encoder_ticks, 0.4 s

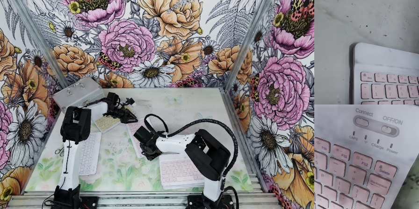R joints 51 103 60 -26 4 106, 249 -16 24, 28 21 -94, -78 -53 -34, 40. L joints -12 139 100 -32 54 36, 463 67 22, 0 -83 -56, -85 -30 43, 40. Camera -147 -66 877, 65 0 -76, -1 -100 0
2632,3225,2730,1747,2098,3257,40,1916,3632,3189,1682,2665,2457,40

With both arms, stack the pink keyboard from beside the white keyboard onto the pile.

2637,3202,2709,1728,2105,3265,40,1916,3632,3189,1682,2665,2457,40
